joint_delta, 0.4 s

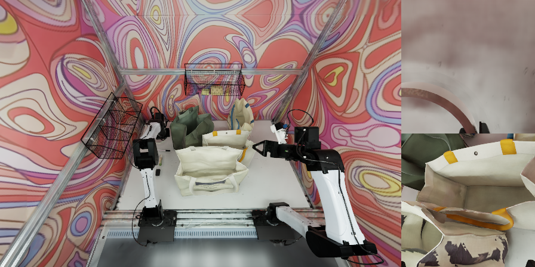R joints 3 60 83 -70 -31 11, 234 -209 349, 57 54 -62, 24 -83 -50, 92. L joints 3 131 109 -49 -2 -5, 523 341 64, 32 5 -94, 16 -99 0, 7. Camera -124 67 893, 63 1 -77, 0 -100 -1

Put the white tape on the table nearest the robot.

L497351317531488474494
